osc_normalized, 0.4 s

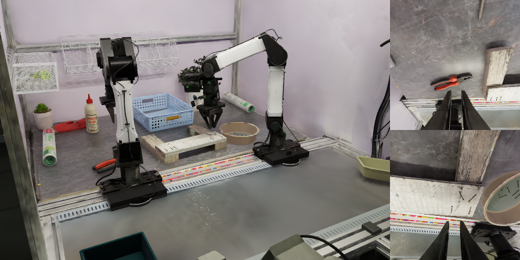R 148 -81 107, -3 -4 -100, 21 -98 4, 20. L 281 274 147, -1 0 -100, -3 -100 0, 20. Camera -931 530 587, 83 -41 -38, -44 -90 0

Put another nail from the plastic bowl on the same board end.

[0.068, -0.335, -0.058, 0.003, -0.001, 0.069, 0.58, 0.000, 0.000, 0.000, 0.000, 0.000, 0.000, 0.58]
